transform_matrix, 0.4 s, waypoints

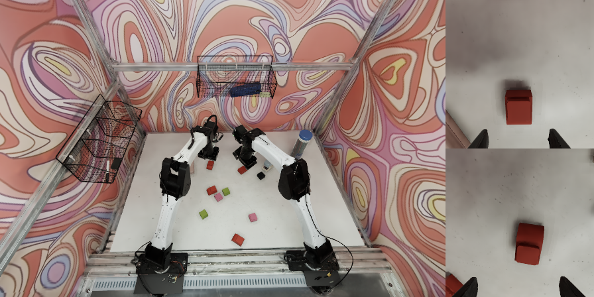R 442 -53 76, 14 8 -99, -76 -63 -16, 73. L 481 123 68, 17 -4 -98, -27 -96 0, 53. Camera -116 59 876, 64 -1 -77, -2 -100 0
right matrix: 0.630 -0.764 0.143 0.442 -0.776 -0.625 0.080 -0.053 0.028 -0.162 -0.986 0.076; gripper: 0.073
left matrix: 0.948 -0.271 0.168 0.481 -0.268 -0.962 -0.043 0.123 0.174 -0.004 -0.985 0.068; gripper: 0.053

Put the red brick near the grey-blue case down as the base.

right matrix: 0.570 -0.814 0.110 0.438 -0.822 -0.566 0.065 -0.055 0.010 -0.128 -0.992 0.061
left matrix: 0.953 -0.263 0.149 0.479 -0.260 -0.965 -0.038 0.125 0.154 -0.003 -0.988 0.060; gripper: 0.052
